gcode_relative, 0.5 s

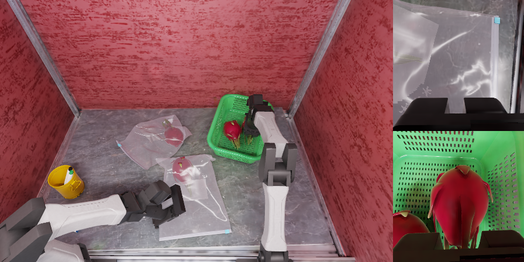R 545 -325 45, 45 -11 -88, -23 -97 1, 13. L 162 35 25, 14 -55 -82, -97 -25 0, 0. Camera -119 -61 886, 64 -1 -77, 0 -100 1

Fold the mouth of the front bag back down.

T1 G91 G1 X0.0 Y0.0 Z0.0 A0.0 B0.0 C0.0 S0.0
T2 G91 G1 X0.2 Y-0.2 Z-0.2
